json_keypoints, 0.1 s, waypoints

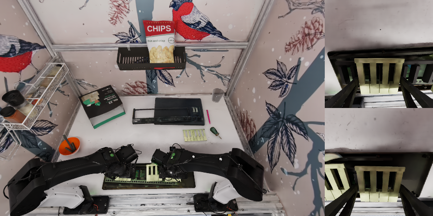R 129 -107 46, 13 -1 -99, -3 -100 0, 82. L 137 146 46, 13 0 -99, -5 -100 -1, 82. Camera -131 -52 874, 65 -1 -76, -2 -100 0
{"right": {"points": [112.5, -106.1, 164.4, 130.1, -56.0, 45.3, 127.1, -158.1, 45.7]}, "left": {"points": [121.6, 145.8, 164.9, 134.1, 95.0, 45.6, 139.6, 196.3, 46.1]}}

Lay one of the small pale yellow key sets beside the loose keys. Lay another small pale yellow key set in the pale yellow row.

{"right": {"points": [112.2, -107.4, 164.7, 128.9, -62.1, 45.5, 127.1, -154.4, 46.0]}, "left": {"points": [121.8, 145.3, 165.2, 135.0, 99.5, 46.0, 140.4, 191.0, 46.6]}}
